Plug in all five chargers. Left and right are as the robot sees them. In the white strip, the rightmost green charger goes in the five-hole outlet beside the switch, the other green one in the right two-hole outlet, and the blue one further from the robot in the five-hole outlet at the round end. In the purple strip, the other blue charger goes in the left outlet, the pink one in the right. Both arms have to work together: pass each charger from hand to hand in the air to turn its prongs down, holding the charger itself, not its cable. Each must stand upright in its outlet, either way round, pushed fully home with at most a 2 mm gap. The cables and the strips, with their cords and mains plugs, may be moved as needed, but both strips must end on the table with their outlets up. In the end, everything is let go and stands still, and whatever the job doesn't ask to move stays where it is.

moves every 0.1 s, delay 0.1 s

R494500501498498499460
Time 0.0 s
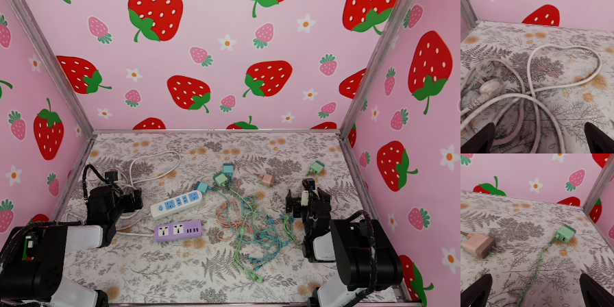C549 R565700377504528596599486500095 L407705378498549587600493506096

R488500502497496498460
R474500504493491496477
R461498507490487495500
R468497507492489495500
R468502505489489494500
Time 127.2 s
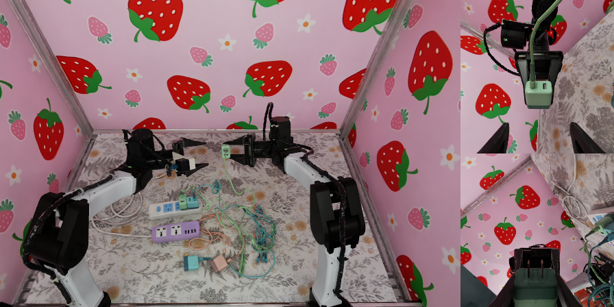C549 R495665393402517514506580440039 L480660384595514526505579439065

R501501502
R501502502 L500498499
R501503501 L500498499
R500504501 L499497500
R500504501 L499497500
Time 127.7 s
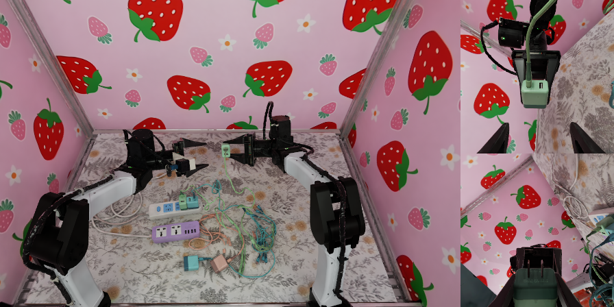C549 R495665393402517514506581441039 L480661383595515526505579439065

R500504501 L499497500
R500504501 L499496500
R500504500 L499497500
R500504501 L499497500
R500504501
R500503501
R500502500
hold
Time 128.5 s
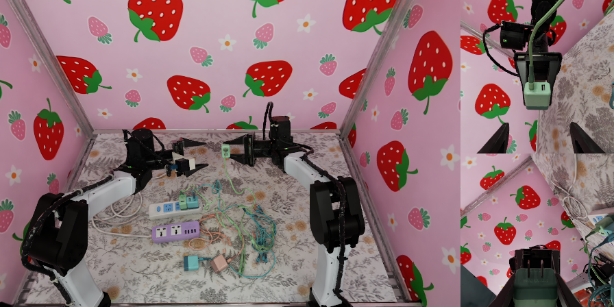C549 R495665393402517514506580440039 L480660383595514526505579439065

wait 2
L508500502501501500500
L517499504
L524499507502501500500
L527500510
L524506513
L519510514
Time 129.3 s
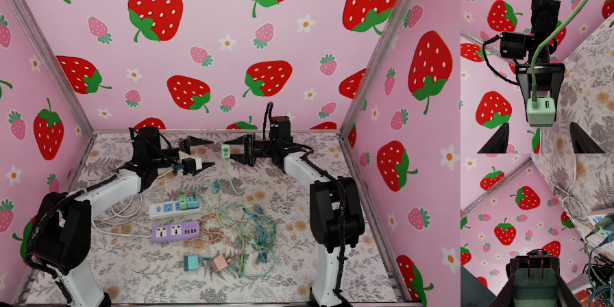C549 R495665393403518514506580440039 L486658382596513524503581441065

L514508513
L512507513
L511506512
L512507512
L513508511
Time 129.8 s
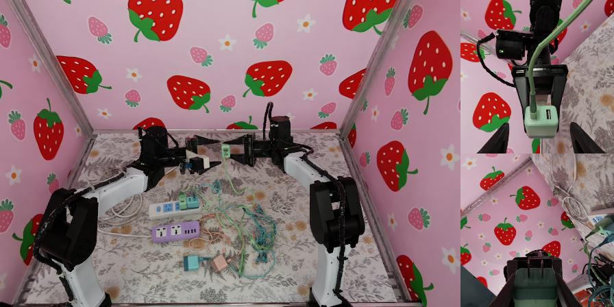C549 R495665393403518514506580440039 L490659384596514524503581441065

L513507511
L511507510
L508506510
L506506509
L505506509
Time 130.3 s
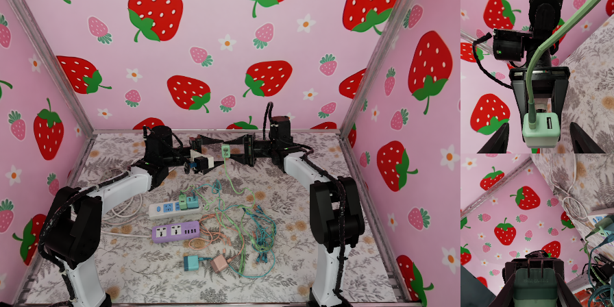C549 R495665393403518514506580440039 L493659385596514524503581441065

L505507509
L505507509
L504506507
L502503504
L501499501
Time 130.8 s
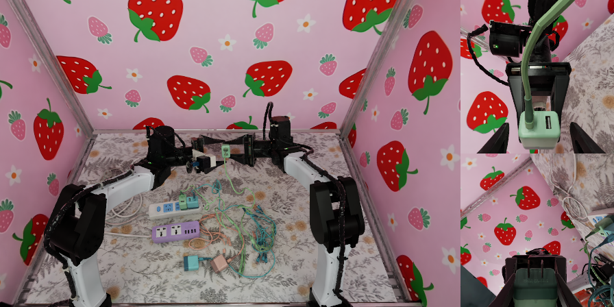C549 R495666393403518514506580440039 L494661387596515525504580440065

L500497500
L500498500
hold
hold
L500500500501500500460
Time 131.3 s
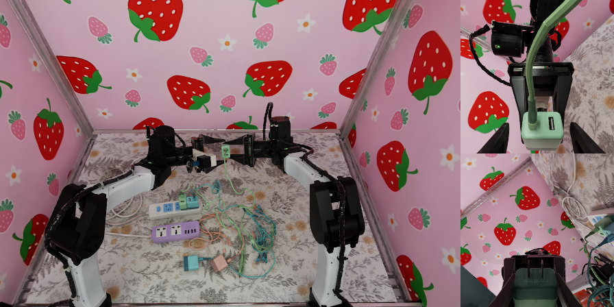C549 R495666393403518514506580440039 L494661387596514526504580440065

L500500500501500500460
L500500500501500500460
L499498500501499500461
L499498500501499500461
L499499500501500500461
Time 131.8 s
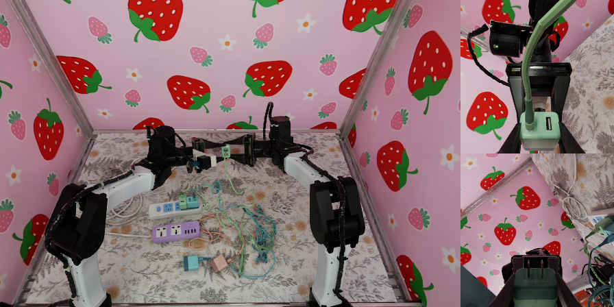C549 R495666393403517514506580440039 L494661387596514525504580440039

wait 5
R500500500500500500517
R500500500500500500517
R500500500499500500516
hold
hold
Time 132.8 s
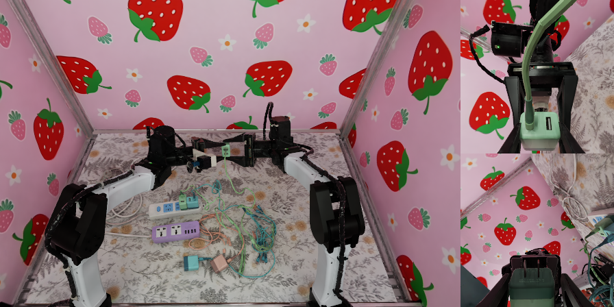C549 R495666393403518514506580440055 L494661387596514526504581441039

hold
R506498499
R512497499
R524495495502500499500 L497499497498499499490
R535492492504499499500 L495498496497498499490
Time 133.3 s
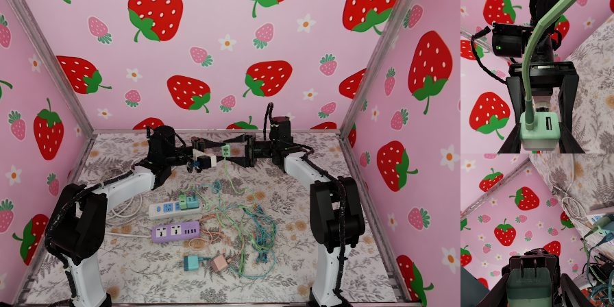C549 R496666393403518514506579439055 L494661387596514526504581441039

R534492489509498496500 L484493492493493498490
R525496485513496494500 L475483489490489496490
R511502483517494490500 L465475484487484494490
R502503483521494489500 L458472486486481492490
R500501488518495491500 L467481492488484493490
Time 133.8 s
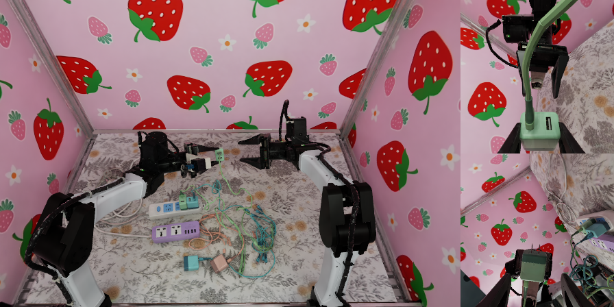C549 R507666391404523517511584447055 L488659381593515533511574434039

R499501490520496490500 L468488493487484493490
R499505489520496488500 L466493490485483492490
R499507491516497490500 L471497491487485494490
R500508490517496488500 L467493489488484492490
R501510489519496487500 L465494488487482490490
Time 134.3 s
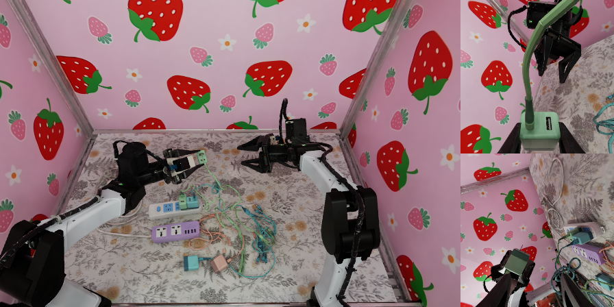C549 R508666387406530518523591466055 L476655375587514548529563428039

R501508491515496489500 L470501490488485492490
R501508488516494488500 L468500489488484491490
R502509488517493487500 L466501488488483489490
R502508489514494489500 L470505489489485491490
R503507487516493488500 L468505488489484489490
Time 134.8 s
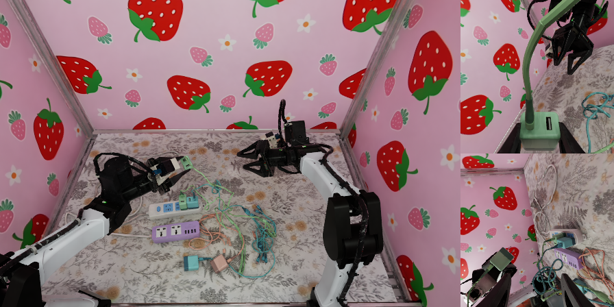C549 R508669384410538519535592482055 L466655369579514559546552427039

R503509485517492486500 L466507487489483488490
R502509487514493488500 L471509489490485490490
R502510486514492487500 L469508488490484488490
R504511486515491487500 L468510488490483487490
R504510487513492489500 L471513489491485489490
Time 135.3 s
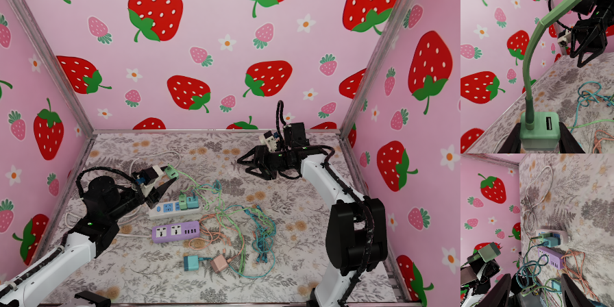C549 R510670380414547520549587503055 L455658362569512572564536432039

R504509486513491488500 L470517491491485488490
R504509485514489487500 L469522492491484488490
R503509486512490488500 L472522493492486489490
R505509485511490489500 L474523495494487489490
R506510484510489489500 L475523498496487490490
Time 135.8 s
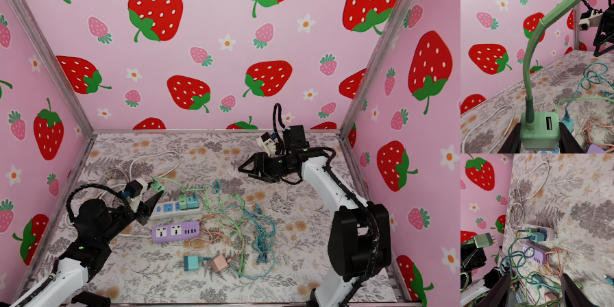C549 R511672376419555520559578522055 L445667356557514581578520441039

R506510483510488488500 L473530498496487490490
R506510483511488488500 L475530495497488491490
R505509482511488488500 L476526494499488491490
R505509482510488488500 L478524492499489491490
R504507486507490491500 L484511496502492493490
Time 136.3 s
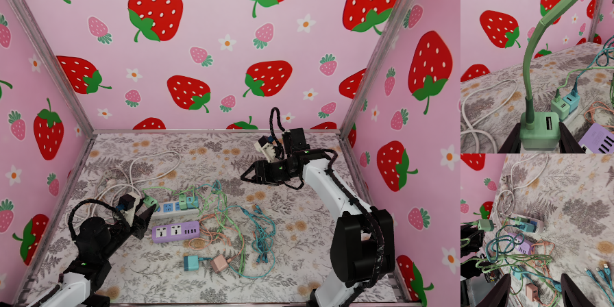C549 R514675371424563518564566538055 L437684352547520586587507451039

R506509485508489489500 L485512495501493494490
R507511482510487488500 L487514494496494497490
R506509484508489490500 L489512495496495498490
R503506488505492493500 L493506498497496498490
R502505494502495496500 L495504500498497499490
